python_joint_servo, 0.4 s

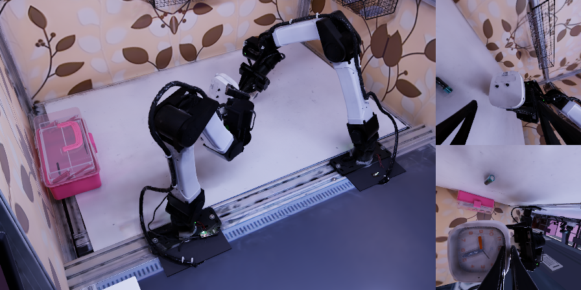R joints 19 120 90 -63 -69 75, 312 -30 144, -33 88 -36, -89 -41 -20, 6. L joints -64 87 24 53 -52 -70, 270 47 171, 97 -22 -8, -3 -46 89, 93. Camera -621 516 950, 64 -33 -69, -45 -89 0
right.servo_j([0.338, 2.087, 1.563, -1.100, -1.202, 1.307])
right.gripper.move(0.006)
left.servo_j([-1.125, 1.514, 0.426, 0.919, -0.912, -1.214])
left.gripper.move(0.093)

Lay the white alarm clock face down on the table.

right.servo_j([0.323, 2.060, 1.530, -1.005, -1.341, 1.476])
right.gripper.move(0.000)
left.servo_j([-1.167, 1.658, 0.488, 1.132, -1.049, -1.253])
